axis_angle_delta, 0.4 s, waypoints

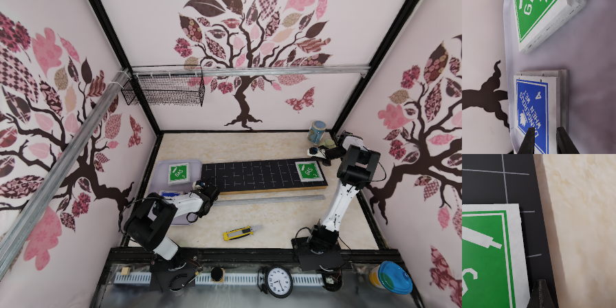R 415 -426 54, 33 56 -76, 95 -19 27, 0. L 254 282 48, 51 66 -55, -13 -57 -81, 22. Camera -148 54 902, 61 -4 -79, -10 -99 -3

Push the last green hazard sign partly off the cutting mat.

right position: -5.4 1.4 -0.5; rotation: 0.00 1.00 0.02 9.9
left position: -0.4 -1.6 3.7; rotation: -0.52 -0.26 0.82 1.6; gripper: 3.2
